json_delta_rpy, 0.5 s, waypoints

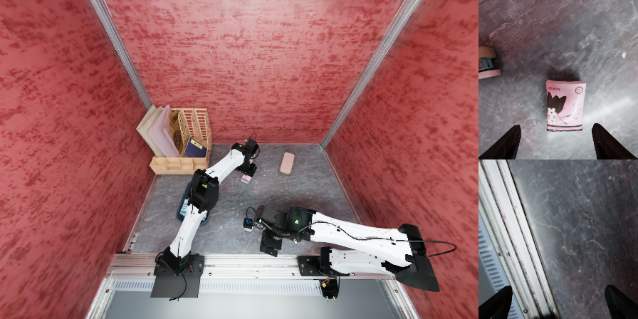R 91 -53 131, 5 23 -97, 97 -25 -1, 89. L 446 15 76, 24 -10 -97, -46 -89 -2, 70. Camera -50 58 797, 63 -1 -77, 0 -100 1

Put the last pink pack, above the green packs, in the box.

{"right": {"position": {"x": 0.0, "y": -0.1, "z": -0.1}, "grip": 1.00}, "left": {"position": {"x": 2.8, "y": -15.0, "z": -55.8}, "rotation": {"roll": -0.1, "pitch": 1.2, "yaw": -0.9}, "grip": 0.79}}
